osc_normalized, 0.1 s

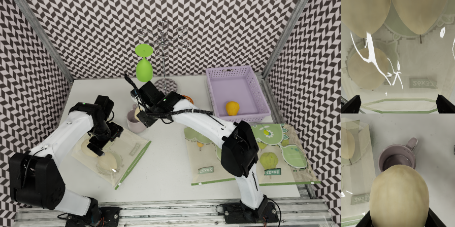R 364 91 169, 39 41 -83, 74 -68 1, 55. L 263 248 111, 0 0 -100, 83 -56 0, 92. Camera -88 -14 861, 55 0 -83, -2 -100 -2

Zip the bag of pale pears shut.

[0.076, 0.090, -0.011, 0.000, 0.001, 0.004, 0.64, 0.000, 0.000, 0.000, 0.000, 0.000, 0.000, -0.95]
